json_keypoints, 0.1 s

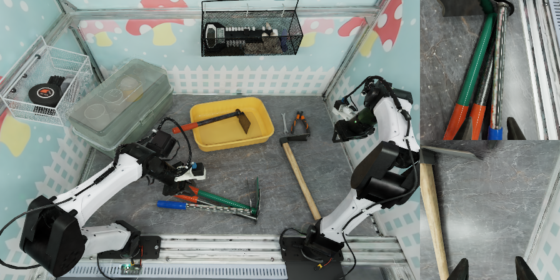R 345 -440 173, 16 3 -99, 19 -98 0, 41. L 159 100 132, -13 -64 -76, -99 4 14, 32. Camera -123 35 829, 57 0 -82, 1 -100 0
{"right": {"points": [325.5, -444.0, 291.6, 339.0, -410.3, 173.3, 350.4, -469.9, 173.2]}, "left": {"points": [175.0, 176.6, 223.7, 133.9, 101.1, 136.1, 184.9, 99.3, 128.9]}}

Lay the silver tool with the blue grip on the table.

{"right": {"points": [325.5, -444.1, 291.6, 339.0, -410.3, 173.3, 350.4, -469.9, 173.1]}, "left": {"points": [168.4, 209.5, 212.1, 118.7, 131.9, 130.9, 169.2, 125.3, 122.7]}}
